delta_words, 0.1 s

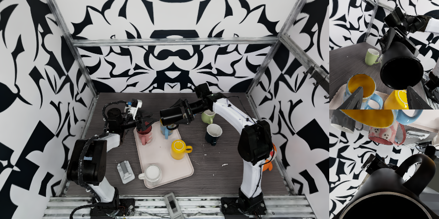R 46 659 487, -93 32 -18, 28 28 -92, 80. L -62 671 485, 96 2 29, 28 -40 -87, 67. Camera 893, 0 78 62, 100 0 0

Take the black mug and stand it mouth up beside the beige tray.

R close 23 L right 21 down 1 away 12 ccw 1 open 1
